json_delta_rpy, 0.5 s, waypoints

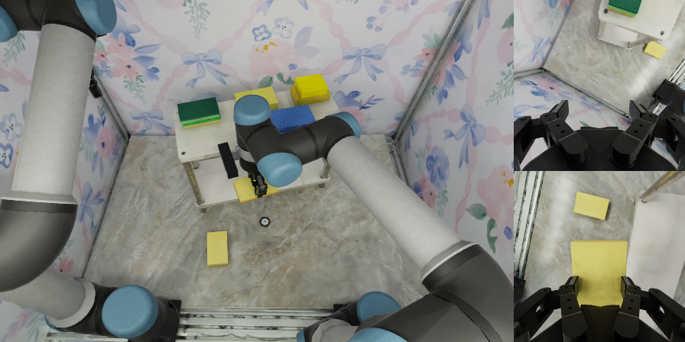R 319 4 294, 0 0 -100, 94 34 0, 52. L 462 405 527, 0 0 -100, -85 -52 0, 85. Camera -147 -28 1034, 57 3 -82, 3 -100 -2

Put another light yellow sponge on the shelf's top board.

{"right": {"position": {"x": -1.2, "y": 5.3, "z": 86.7}, "rotation": {"roll": -0.3, "pitch": -0.1, "yaw": -1.0}, "grip": 0.49}, "left": {"position": {"x": 0.1, "y": 0.0, "z": -0.1}, "rotation": {"roll": 0.1, "pitch": -0.1, "yaw": 0.0}}}
